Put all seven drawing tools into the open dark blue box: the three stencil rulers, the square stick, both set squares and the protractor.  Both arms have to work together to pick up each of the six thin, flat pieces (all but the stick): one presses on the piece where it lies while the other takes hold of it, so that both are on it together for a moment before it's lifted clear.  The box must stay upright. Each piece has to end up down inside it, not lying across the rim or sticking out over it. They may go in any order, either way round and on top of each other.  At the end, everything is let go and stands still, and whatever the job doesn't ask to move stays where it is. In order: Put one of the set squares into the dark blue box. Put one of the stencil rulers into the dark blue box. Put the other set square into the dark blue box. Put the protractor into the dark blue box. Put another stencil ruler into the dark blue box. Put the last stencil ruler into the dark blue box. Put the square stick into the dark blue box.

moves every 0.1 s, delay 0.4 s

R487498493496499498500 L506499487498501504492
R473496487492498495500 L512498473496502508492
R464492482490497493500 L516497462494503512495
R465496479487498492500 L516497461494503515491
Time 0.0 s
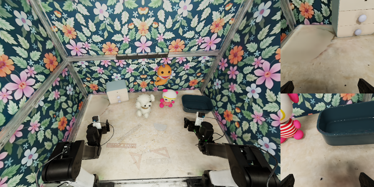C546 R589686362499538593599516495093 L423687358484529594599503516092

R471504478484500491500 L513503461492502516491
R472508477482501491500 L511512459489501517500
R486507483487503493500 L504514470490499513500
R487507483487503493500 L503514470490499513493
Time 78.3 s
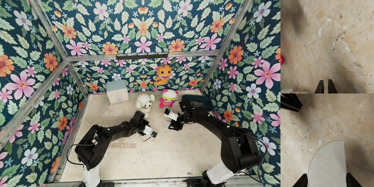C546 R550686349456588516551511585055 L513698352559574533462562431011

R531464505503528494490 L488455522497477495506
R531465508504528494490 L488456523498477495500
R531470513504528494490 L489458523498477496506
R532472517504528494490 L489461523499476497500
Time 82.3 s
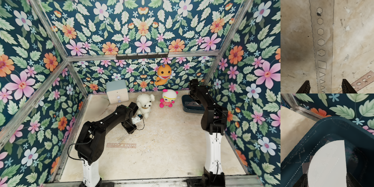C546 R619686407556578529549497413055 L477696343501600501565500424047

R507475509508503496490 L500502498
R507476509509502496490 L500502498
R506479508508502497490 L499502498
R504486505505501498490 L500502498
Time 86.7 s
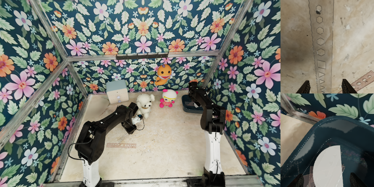C546 R622693409560574530543502410066 L477697343500600500565500424047

R500521495496500501500
R500508499
hold
hold
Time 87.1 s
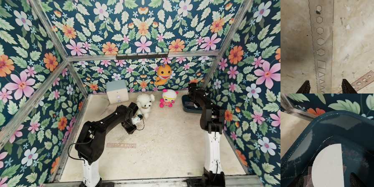C546 R622697409560575529543500410066 L477697343500600500565500424047

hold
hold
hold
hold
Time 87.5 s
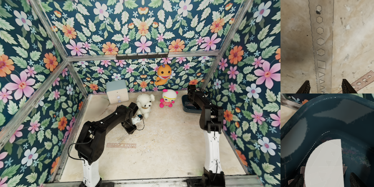C546 R622701408559576527543498410066 L477697343500600500565500424047

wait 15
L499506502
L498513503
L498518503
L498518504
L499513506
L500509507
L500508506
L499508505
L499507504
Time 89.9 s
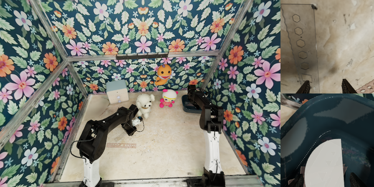C546 R622701408559576527543498410066 L476702342499600498566499424047

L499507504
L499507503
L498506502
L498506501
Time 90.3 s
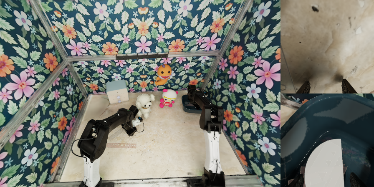C546 R622701408559576527543498410066 L476705342500600499566500425047

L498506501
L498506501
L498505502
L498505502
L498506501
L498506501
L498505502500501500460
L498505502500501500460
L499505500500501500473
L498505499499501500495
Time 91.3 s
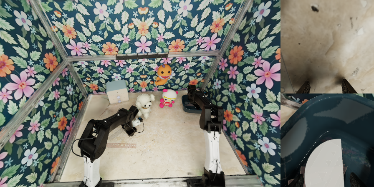C546 R622701408559576527543498410066 L476706342500600499566500425047

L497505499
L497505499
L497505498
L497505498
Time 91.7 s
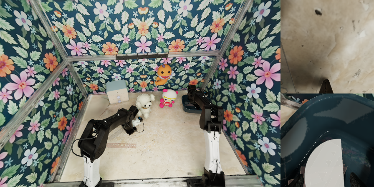C546 R622701408559576527543498410066 L476706343500600501566501424000

L497505499
L497505498
L497505498
L497505498
L497505498
L497505498
L497505498
L496484499500500500514
L494462500501500500507
L482459504501500500521
L474459509502501499515
L472466510502501499510
L475478508501502499525
L482484508502503499525
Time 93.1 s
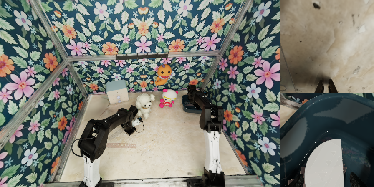C546 R622701408559576527543498410066 L475704343499600499565500424012

L486486508503503499514
L488487508503503499500
L490488507503503499500
L491489507503502499500
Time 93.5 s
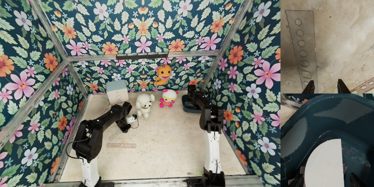C546 R622701408559576527543498410066 L466699345499600498567499426041

L492489507503502499500
L492490507503502499500
L492491507503502499500
L494491506503501499500
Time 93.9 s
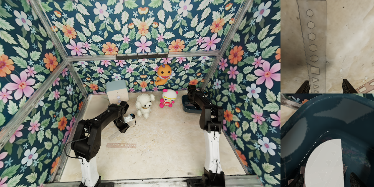C546 R622701408559576527543498410066 L462699346499600498566499425048

L497491505503501499500
L499491504
L500491503
L500491503
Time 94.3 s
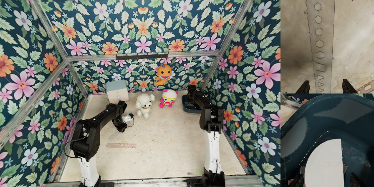C546 R622701408559576527543498410066 L459699347499600498566499425048

L500491503
L500491503
L500491503
L500493502
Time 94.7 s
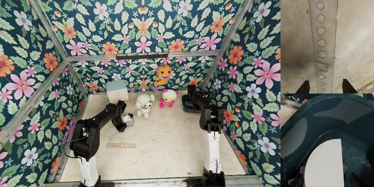C546 R622701408559576527543498410066 L459699347499600498565499424048

L500496502
L500498501
hold
hold
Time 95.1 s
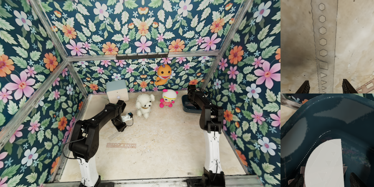C546 R622701408559576527543498410066 L459698348499600500565500424048

hold
hold
hold
hold
L500507500
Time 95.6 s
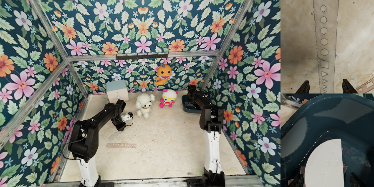C546 R622701408559576527543498410066 L459697348500600501565501424048

L500514501
L500519501
L500523499
L499525497
L499524497
L499524498
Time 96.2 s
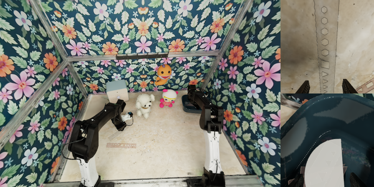C546 R622701408559576527543498410066 L459697349500600502565501424048

L499525497497500501500
L499524496496500501500
L499524494496500501500
L498524494497500501500
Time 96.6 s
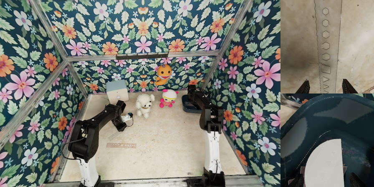C546 R622701408559576527543498410066 L459699349500600503565502424048

L498522493497500501500
L499519494497500501500
L499516496497500501500
L499516495497500501500
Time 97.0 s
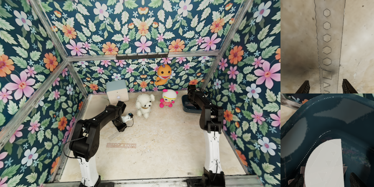C546 R622701408559576527543498410066 L459702349500600503565502424048

L499515495496500501500
L499516495496500501500
L499514495496500501500
L499508496
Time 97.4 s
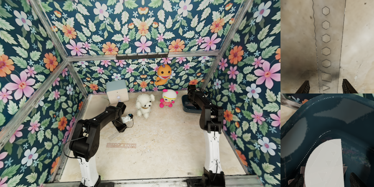C546 R622701408559576527543498410066 L459703349500600503565502424048

L499505497
L499505497499500500460
L499505497499500500460
L499505497499500500471
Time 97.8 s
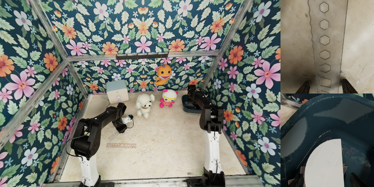C546 R622701408559576527543498410066 L459706349500600501565501424048

L499505496498500501471
L499505496498500501471
L499505496
L499505496
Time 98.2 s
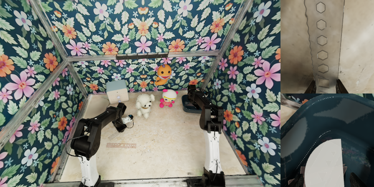C546 R622701408559576527543498410066 L459706349500600501565501424030

L499505497
L499505497
L499505497
L499505497
L499505497
L499505497
L499498497499503500490
L499492497500505500490
L499492497500509500490
L499493497500511501490
L498493497500515501490
L498493498500518501490
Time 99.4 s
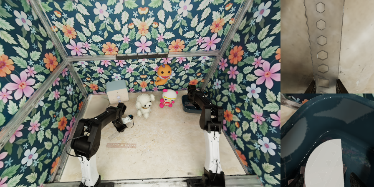C546 R622701408559576527543498410066 L459706349500600501564501423030

L498493498500521501490
L498493498500522501490
L498494498500522501490
L498495499500523501490
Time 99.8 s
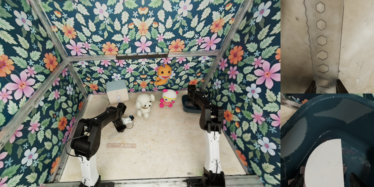C546 R622701408559576527543498410066 L459706349501600501556501417030

L498495499500523501490
L498496499500523501490
L498496499500523501490
L498497499500523501490
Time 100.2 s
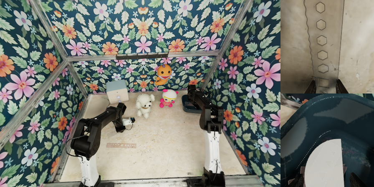C546 R622701408559576527543498410066 L459706348501600501537501407030

L498498499499523501490
L498498499499523501490
L498499499499523501490
L498501500499523501490
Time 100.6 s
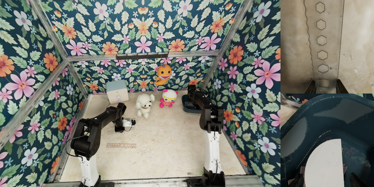C546 R622701408559576527543498410066 L459706349501600501516501401030

L498500500500516501490
L498500500500510501490
L497500500500505501490
L497500500500503501490
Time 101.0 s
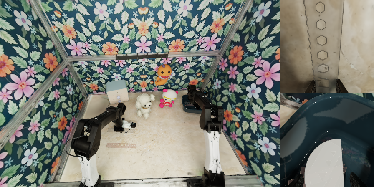C546 R622701408559576527543498410066 L459706349501600501495501400030

L498500501500502501519
L498501501500502501519
L497500500500501501517
L497501497
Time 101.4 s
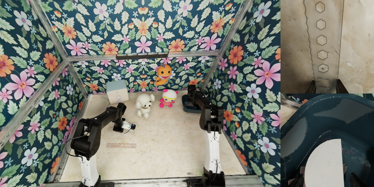C546 R622701408559576527543498410066 L459706348501600501485501401030

L497501497
L497501497
L497501497
L497501497
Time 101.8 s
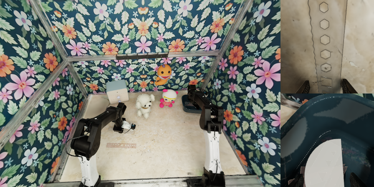C546 R622701408559576527543498410066 L459705349501600502484502401048

L497501497
L497501497
L497501497
L497501497
L497501497
L497501497
R500476500502500499500 L496488497499499501500
R499452500505499499500 L496475498501498499500
R496439495504498499500 L495466499502494497500
R493434491503496499500 L495457503505491493500
R485448484499492500500 L497457508508487490493
R478465478494489501500 L498464510509485487493
R474481475490488502500 L499473508507485487495
R467492474487485503500 L499482506506485487494
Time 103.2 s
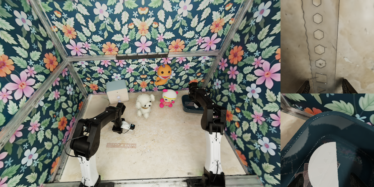C546 R622690406559575528543500410066 L457704348501600500486500401048

R464497472486484504500 L499485504505485486495
R465497470487483504500 L499485504506485486500
R465496470488483504500 L499483506506485485494
R465495470488482504500 L499482508506484484494
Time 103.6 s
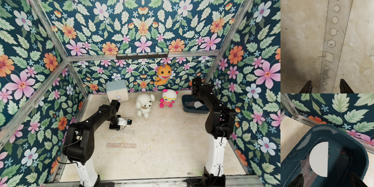C546 R618675400557576532549499413066 L454697350509599507500507400040

R467498473489483504500 L500483508506485485500
R465500473488482505500 L500483508506485484495
R465502471488482505500 L500483507506485484495
R467503472489483504500 L500482508506486484500
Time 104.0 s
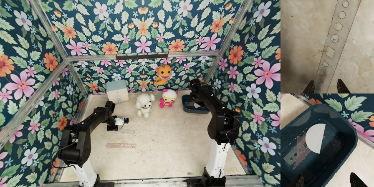C546 R609672389550581530562490422066 L451698349517598510516507402033

R465503471489482504500 L500482509505486484495
R464502471489481505500 L500482509505486483495
R467503473490483505500 L501482508504487484500
R465504473489482505496 L499482508504487483494
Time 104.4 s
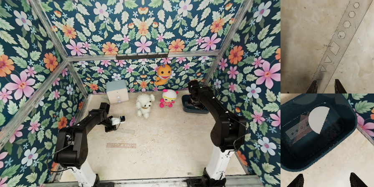C546 R600670379543585530574485434066 L448698349526595515532506405027

R463505472489481505500 L499482509504486482494
R466506475490482504500 L500482508504488484500
R463506476490481505500 L500484507502487483495
R461506477490480505500 L500484508502487482495
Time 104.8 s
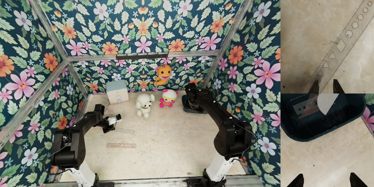C546 R590668370535589529584483449065 L446698349535592519546501411021

R465507481491483505500 L500485507501488483500
R462508480491482505500 L499488506500488483500
R461508480491481505500 L499490506499488481500
R466508483492483505500 L500492505499490483500
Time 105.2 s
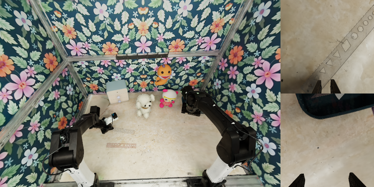C546 R581668362527592527592483466063 L443698350544587524558493418014

R462508484493482505500 L499493505497489482494
R460509485493481505500 L499492505497489481494
R463509487494482505500 L499491505498490483500
R459510491494481505500 L500491504498492485496
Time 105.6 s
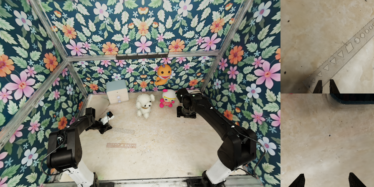C546 R570668356519595525597485484063 L440698350552581529567483427013

R457511495495481506500 L502491504499494487500
R458511499496483506500 L503491505499495488500
R453514501497481506495 L503491504500497491500
R450516503497481506495 L504491504501498493500
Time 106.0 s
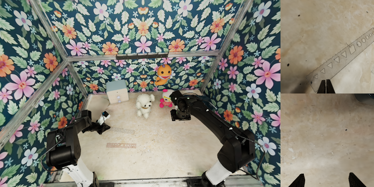C546 R559669351511596524599488502063 L438699350559574532571471436002

R451516504497481506500 L504490504502499495500
R449515504498481507500 L504491504502500495500
R448513503498480507500 L503491503502500496500
R451512503499481507500 L503492503502500497500
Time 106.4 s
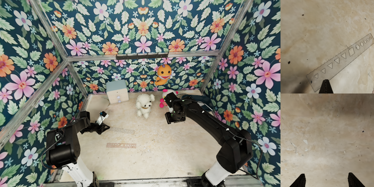C546 R548670348503597522598492519060 L438699350563571533572464441000

R449512503499480507500 L501494503
R448514504499480507500 L500495503
R450513504499481507500 L500496502
R447515504500480507500 L499497502
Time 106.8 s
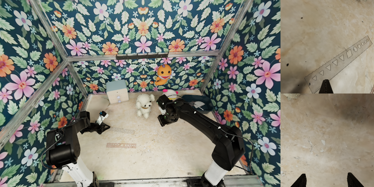C546 R536673347495598521593497536058 L438698351565568534571462441000

R446515504501480507500 L499497502
R447514505501481507500 L499497502
R446515505501480508500 L499497502
R445515506501480508500 L499497502
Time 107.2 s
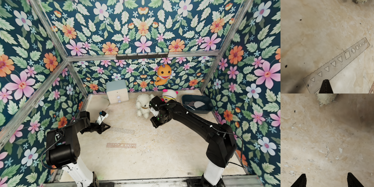C546 R523675346487597519585501552058 L439697351566567534571461441000

R447515505502480508500 L499497502
R444516505502480508500 L499498502
R444518504503479508500 L499498501
R444517505503480508500
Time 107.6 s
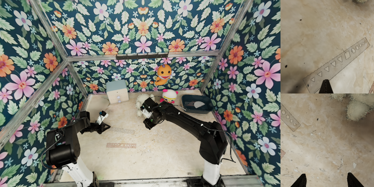C546 R510678346479596517575505567058 L439697351566567534571461441000

R444518505503480508500
R443518506504480508500
R444519505504480508500
R445521504504480508495
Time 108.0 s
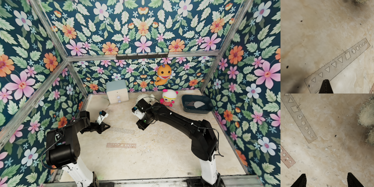C546 R497681347470594516561506579058 L439697351566567535571461441000

R445522504504480508495
R447521504504481507500
R458518502503485506500
R464519499502486505500
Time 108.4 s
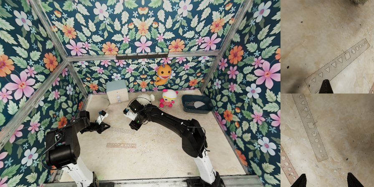C546 R483684348462591515547505588057 L439696351566567535571462441000

R469520498501487504500
R469520499501488504500
R472522497500489504500
R475522495500490503500
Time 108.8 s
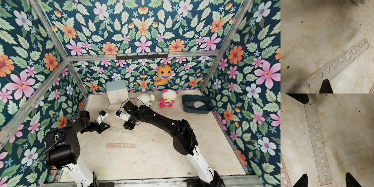C546 R471687349456589513533503594054 L439696351565567535571462441000

R476520496499491503500
R477518497500492503500
R479519496499493503500
R481520494498493502500
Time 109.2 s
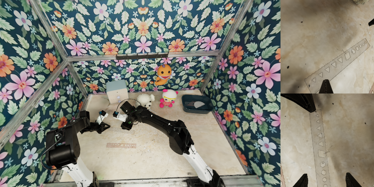C546 R466689350453587512526501597054 L439696351565567535571462441000

R480520495498493503500
R483519495498494502500
R487519493497495501500
R488518493498495501500
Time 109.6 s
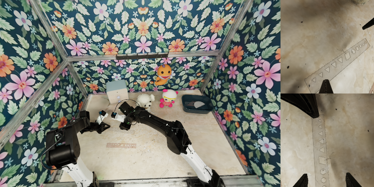C546 R463690351451586512522499598054 L439696351565567535571462441000

R489517493497495501500
R489518493497496501500
R489518493497496501500
R491517494497497501500
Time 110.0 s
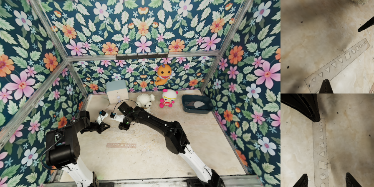C546 R461691351450586511520499598054 L439696351565567535571462440000

R493510496498497501500
R495500500
R497494502
R500495502
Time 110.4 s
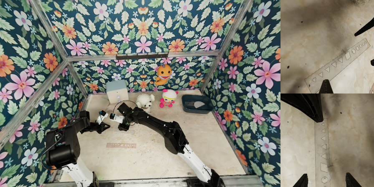C546 R459694350450586509518500598054 L439696351565567535571462440000

R502499501
R502499501
R502499501
R502499501
